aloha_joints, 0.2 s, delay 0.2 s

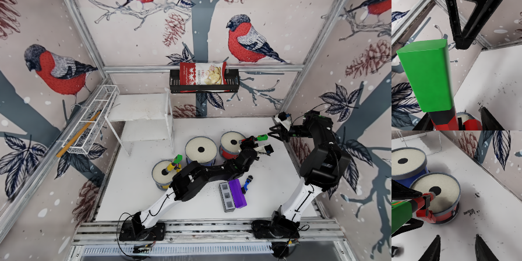R joints -26 112 102 -70 -57 -81, 420 -351 225, 43 73 -53, 86 -51 1, 39. L joints -63 142 108 31 -31 47, 386 -261 186, 86 -51 -7, -38 -53 -76, 51. Camera -124 59 879, 65 -1 -76, -1 -100 0
[-1.096, 2.483, 1.879, 0.545, -0.546, 0.828, 0.54, -0.446, 1.958, 1.779, -1.228, -0.997, -1.408, 0.41]

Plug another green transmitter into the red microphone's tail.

[-1.096, 2.472, 1.881, 0.609, -0.536, 0.828, 0.55, -0.446, 1.958, 1.779, -1.228, -0.997, -1.408, 0.42]
